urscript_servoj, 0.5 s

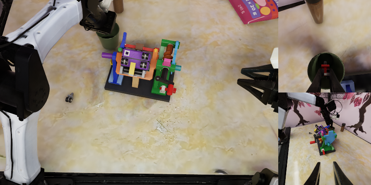R joints -22 67 52 -59 -72 -73, 249 -231 235, 44 85 -30, 89 -46 0, 29. L joints -18 129 114 -49 1 0, 516 134 95, 41 -14 -90, -32 -95 0, 16. Camera -2 12 712, 41 1 -91, 1 -100 -1
servoj([-0.3915, 1.1735, 0.9107, -1.0350, -1.2626, -1.2719]) # right
rq_move(176) # right
servoj([-0.3169, 2.2569, 1.9890, -0.8573, 0.0203, 0.0058]) # left
rq_move(210) # left

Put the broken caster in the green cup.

rq_move(173) # right
servoj([-0.3221, 2.2637, 1.9655, -0.8461, 0.0155, 0.0024]) # left
rq_move(255) # left
